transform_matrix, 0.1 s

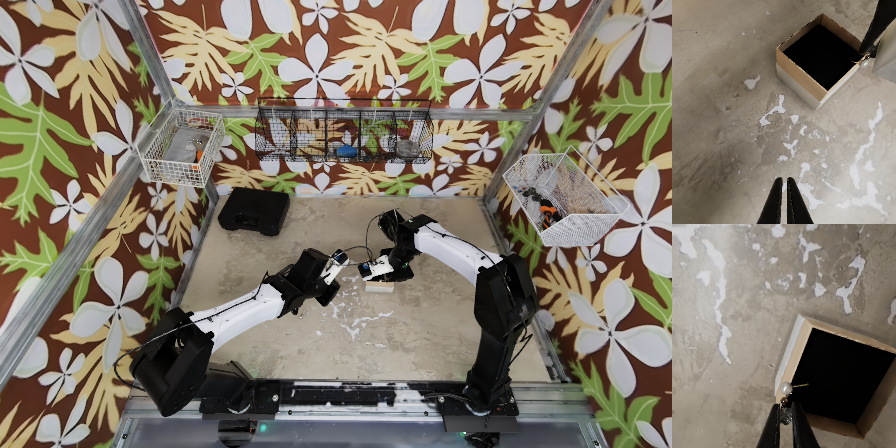R 308 -98 98, -3 16 -99, 96 27 1, 10. L 281 66 116, 46 -48 -74, -73 -69 -1, 6. Camera -116 60 885, 63 0 -78, 1 -100 0
right matrix: -0.273 0.961 -0.033 0.308 0.947 0.274 0.165 -0.098 0.167 0.013 -0.986 0.098; gripper: 0.010
left matrix: 0.508 -0.726 0.464 0.281 -0.542 -0.688 -0.482 0.066 0.670 -0.007 -0.743 0.116; gripper: 0.006

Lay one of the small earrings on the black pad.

right matrix: -0.275 0.960 -0.047 0.327 0.947 0.279 0.162 -0.095 0.169 0.000 -0.986 0.105; gripper: 0.005
left matrix: 0.508 -0.725 0.465 0.281 -0.542 -0.689 -0.481 0.067 0.670 -0.007 -0.743 0.116
